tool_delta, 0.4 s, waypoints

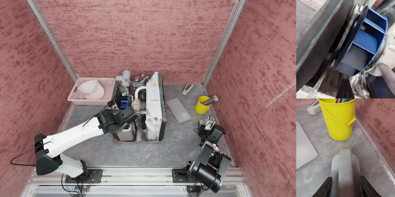R 384 821 406, 23 54 81, 96 -1 -26, 48. L -147 661 379, -7 76 65, 87 -27 41, 0. Camera 885, 0 79 62, 100 0 0

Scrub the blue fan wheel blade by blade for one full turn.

R505500500501503500501 L500500500500500500500
